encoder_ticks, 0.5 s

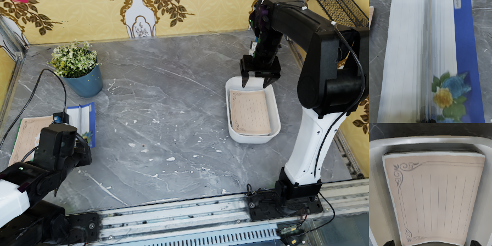R joints 1 113 94 -76 -1 10, 353 -293 119, -7 1 -100, -16 -99 0, 64. L joints -25 44 13 -20 -20 -22, 221 263 67, 69 6 -72, 8 -100 -1, 2. Camera -115 -13 702, 51 -6 -86, -12 -99 0
2060,3332,3121,1182,2039,2163,64,1767,2544,2201,1815,1817,1793,2

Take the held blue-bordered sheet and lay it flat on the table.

2061,3310,3120,1193,2041,2149,64,1888,2583,2076,2023,1931,1931,0
